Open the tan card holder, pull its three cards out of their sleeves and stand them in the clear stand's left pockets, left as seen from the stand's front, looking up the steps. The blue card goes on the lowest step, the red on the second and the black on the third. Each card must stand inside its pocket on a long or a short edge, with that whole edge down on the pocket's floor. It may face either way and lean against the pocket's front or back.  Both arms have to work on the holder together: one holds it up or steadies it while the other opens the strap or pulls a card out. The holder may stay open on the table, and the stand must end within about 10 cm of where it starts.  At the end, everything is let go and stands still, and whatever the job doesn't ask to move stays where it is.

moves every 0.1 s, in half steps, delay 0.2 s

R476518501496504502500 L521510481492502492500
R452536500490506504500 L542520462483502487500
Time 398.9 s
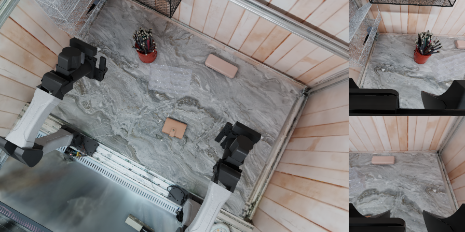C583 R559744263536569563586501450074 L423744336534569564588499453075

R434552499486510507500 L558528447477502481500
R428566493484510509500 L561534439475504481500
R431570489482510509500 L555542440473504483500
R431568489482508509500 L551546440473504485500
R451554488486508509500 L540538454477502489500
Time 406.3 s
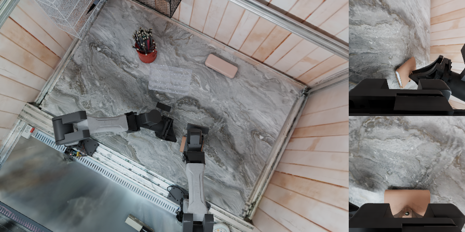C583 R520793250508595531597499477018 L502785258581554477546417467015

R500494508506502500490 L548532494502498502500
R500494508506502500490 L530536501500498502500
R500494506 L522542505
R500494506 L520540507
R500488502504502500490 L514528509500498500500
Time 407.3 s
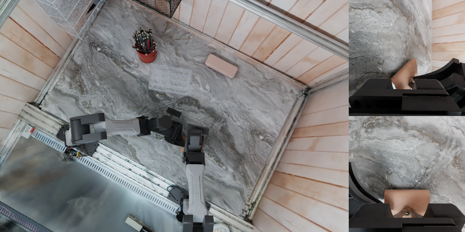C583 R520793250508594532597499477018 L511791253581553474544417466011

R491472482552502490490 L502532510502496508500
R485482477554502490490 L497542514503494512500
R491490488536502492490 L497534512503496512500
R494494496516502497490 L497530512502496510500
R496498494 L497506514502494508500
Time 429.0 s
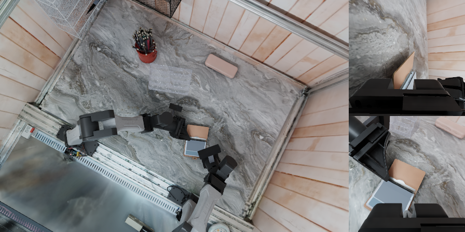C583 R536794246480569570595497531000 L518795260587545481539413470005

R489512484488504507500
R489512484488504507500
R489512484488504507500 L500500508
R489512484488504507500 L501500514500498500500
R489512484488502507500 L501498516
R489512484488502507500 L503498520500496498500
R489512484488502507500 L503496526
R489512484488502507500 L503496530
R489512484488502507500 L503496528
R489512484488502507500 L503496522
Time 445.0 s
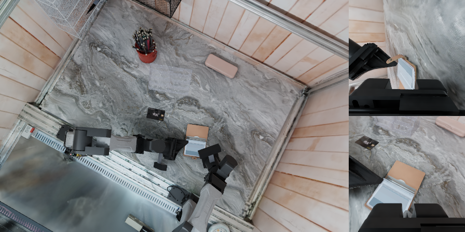C583 R536794246479570569595498531000 L515792257588545485455589509013

R491512484492502504500 L482508501498500506500
R491512484492502504500 L482508501498500506500
R491512484490502504500 L484506501498500506500
R491512484492502504500 L482508499498500506500
R491512484492502504500 L484508499498500506500
R491512484492502504500 L486508501498500506500
R491512484492502504500 L494502500
R491512484490502504500 L510476498498500494500
R491512484492502504500 L510476498498500494500
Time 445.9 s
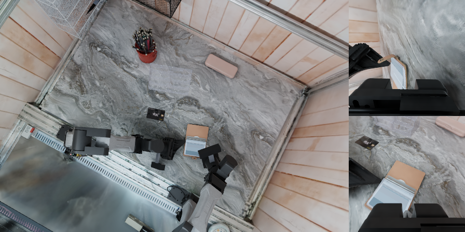C583 R536794246479570569595498531000 L512796257585551485450586509012

R491512484492502504500 L512478497498500492500
R491512484492502504500 L512478497500500492500
R491512484492502504500 L512478497500500492500
R491512484492502504500 L512478499500500492500
R491512484492502504500 L512478499500500492500
R491512484492502504500 L512480499500500492500
R491512484492502504500 L512480497500502492500
R491512484492502504500 L510482500500500492500
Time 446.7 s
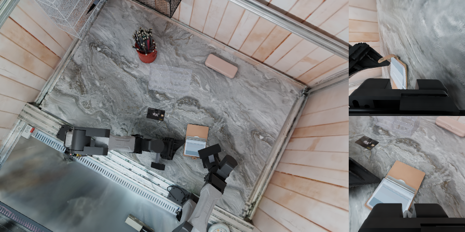C583 R536794246479570569595498531000 L511796257585551485450586508013

R491512484492502504500 L508486500
R491512484492502504500 L504492498
R491512484492502504500 L502496500
R491512484492502504500
R491512484492502504500
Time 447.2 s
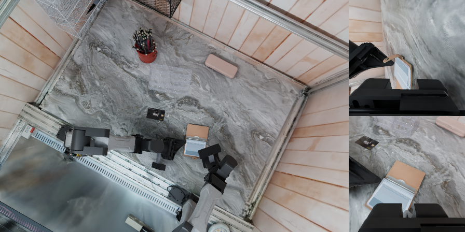C583 R536794246479570569595498531000 L513793257587548485453588508013

R491512484492502504500
R491512484492502504500
R491512484492502504500 L498506500502500502500
R491512484492502504500 L498510500
R491512484492502504500 L498512500502500504500
R491512484492502504500 L500512500
R491512484492502504500 L500514500
R491512484492502504500 L500514500
R491512484492502504500 L498516500
R491512484492502504500 L498518500
R491512484492502504500 L500518500
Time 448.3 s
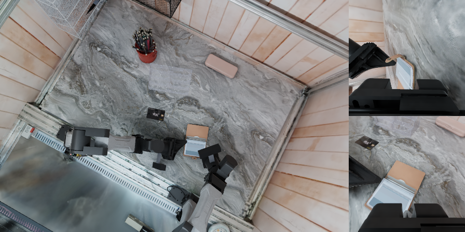C583 R536794246479570569595498531000 L514792257587547485454588507013

R491512484492502504500 L500518500
R491512484492502504500 L502520498500502504500
R491512484492502504500 L500522498
R491512484492502504500 L502522498
R491512484492502504500 L504520498
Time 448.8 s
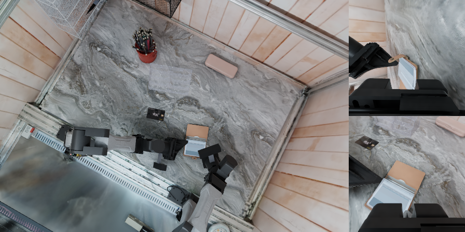C583 R536794246479570569595498531000 L515791257588546485455589507013

R491512484492502504500 L502524498
R491512484492502504500 L496530498502500508500
R491512484492502504500 L492536498502500510500
R491512484492502504500 L490538498502500510500
R491512484492502504500 L490538498500502510500
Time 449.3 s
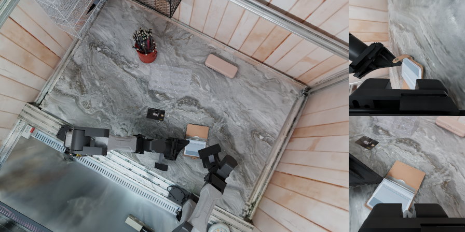C583 R536794246479570569595498531000 L516789257589544485457590507013

R491512484492502504500 L490538498500502510500
R491512484492502504500 L490536498502502510500
R491512484492502504500 L492530500502500508500
R491512484492502504500 L494518500
R491512484492502504500 L496510500
R491512484492502504500 L496510498
R491512484492502504500 L496510498
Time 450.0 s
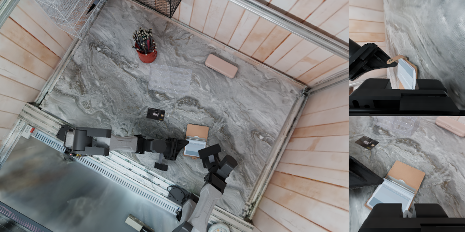C583 R536794246479570569595498531000 L516792257587546485455589508013

R491512484492502504500 L496510500
R491512484492502504500 L496510500
R491512484492502504500 L496510498
R491512484492502504500 L496510500
R491512484492502504500 L496510500
R491512484492502504500 L496508500
R491512484492502504500 L496508500
R491512484492502504500 L496502500
R491512484492502504500 L498494502498500500500
R491512484492502504500 L492492502
R491512484492502504500 L488490505
R491512484492502504500 L484492505
R491512484492502504500 L480494507
R491512484492502504500 L480500505500500504500
R491512484492502504500 L482504505
R491512484492502504500 L486508505498498506500
R491512484492502504500 L486512505498498508500
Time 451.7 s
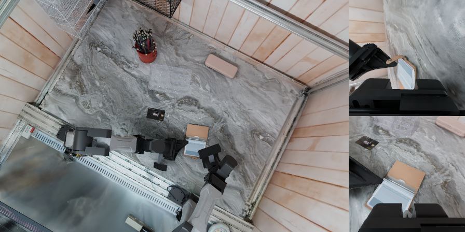C583 R536794246479570569595498531000 L515792257588545485456589509013

R491512484492502504500 L486512505498498508500
R491512484492502504500 L486512505498498508500
R491512484492502504500 L488512507498498508500
R491512484492502504500 L486512505498498508500
R491512484492502504500 L488512505498498508500
R491512484492502504500 L488510505498498506500
R491512484492502504500 L488510505498498506500
R491512484492502504500 L488510503498500506500
R493512484492502504500 L490510500498500506500
R493512484492502504500 L492510500
R493512484492502504500 L492510500
R493512484492502504500 L492510500
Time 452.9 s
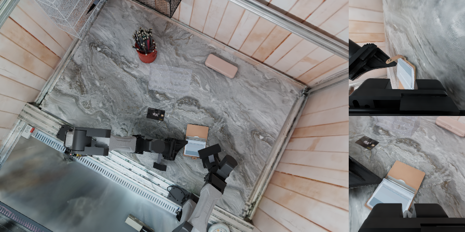C583 R536794246479570569595498531000 L514792257587546485455589509012

R493512484492502504500 L494510500
R493512484492502504500 L508490498
R493512484492502504500 L516478497500500490500
R493512484492502504500 L516480497500500492500
R493512484492502504500 L516480497500500492500
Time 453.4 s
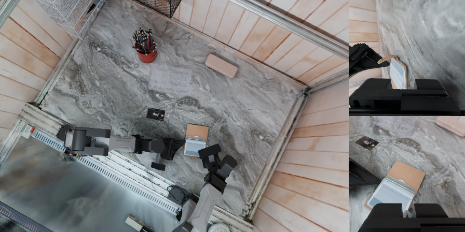C583 R536794246479570569595498531000 L512796257584551485449586508012

R493512484492502504500 L516480499500500492500
R493512484492502504500 L516480499500500492500
R493512484492502504500 L518480497500500492500
R493512484492502504500 L518480497500500492500
R493512484492502504500 L520478497500500492500
R493512484492502504500 L520478499500500492500
R493512484492502504500 L522476497500500492500
R493512484492502504500 L522478497500500492500
R493512484492502504500 L522476497500500490500
R493512484492502504500 L520476499500500490500
R493512484492502504500 L520476499500500490500
R493512484492502504500 L520476499500500490500
R493512484492502504500 L520478497502500490500
R493512484492502504500 L520476497502500490500
R493512484492502504500 L520478499500500490500
R493512484492502504500 L520476501500500490500
R493512484492502504500 L524470499499500488500
R493512484492502504500 L528462497499500486500
R493512484492502504500 L528462497499500486500
R493512484492502504500 L528462497499500486500
R493512484492502504500 L528462499501500486500
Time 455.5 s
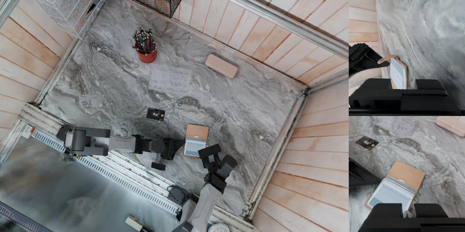C583 R536794246479570569595498531000 L512796257584552485449586508012

R493512484492502504500 L528462499501502486500
R493512484492502504500 L528462499501502486500
R493512484492502504500 L526462497501502486500
R493512484492502504500 L526462495501502486500
R493512484492502504500 L526462495501502486500
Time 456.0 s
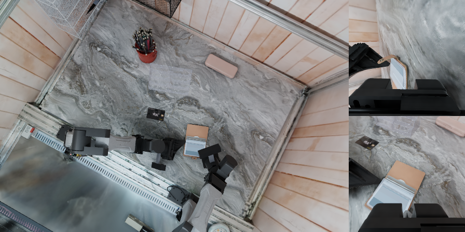C583 R536794246479570569595498531000 L512796257584552485449586508012

R493512484492502504500 L526462497501502486500
R493512484492502504500 L526462497501502486500
R493512484492502504500 L526462497501502486500
R493512484492502504500 L526462497501502486500
R493512484492502504500 L526462497501502486500
R493512484492502504500 L526462497501502486500
R493512484492502504500 L532446497501502478500
R491512484492502504500 L540432494499502470500
R493512484492502504500 L538434494499502470500
R493512484492502504500 L536436494501502472500
R493512484492502504500 L532446495501502476500
R493512484492502504500 L528454497501502480500
R493512484492502504500 L526460499501502482500
R493512484492502504500 L524462497501502482500
R493512484492502504500 L522468497501502486500
R493512484492502504500 L520472497501502488500
R493512486492502504500 L518478497502502490500
R493512484492502504500 L518480497502502490500
R493512484492502504500 L518480497502502490500
R493512486492502504500 L518480497502502490500
R493512484492502504500 L518480497502502490500
R493512484492502504500 L518480497502502490500
R493512484492502504500 L518482497502502490500
R493512484492502504500 L516482497502502492500
R493512484492502504500 L516482497502502492500
R493512484492502504500 L514482497502502492500
R493512484492502504500 L514482497502502492500
R493512486492502504500 L514482499502502492500
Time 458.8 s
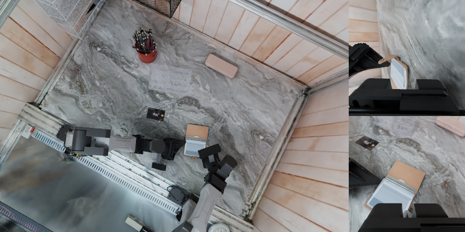C583 R536794246479570569595498531000 L512796257584552485449586508013

R493512484492502504500 L512482497502502492500
R493512484492502504500 L512482497502502492500
R493512484492502504500 L502464500502500490500
R493512484492502504500 L492446502499500486500
R493512484492502504500 L490436502499500484500
R493512484492502504500 L490426504499500482500
R493512484492502504500 L496434502499500484500
R493512484492502504500 L498448502501500486500
R493512484492502504500 L498472504502500492500
R493512484492502504500 L498484504
R493512484492502504500 L500490502500498496500
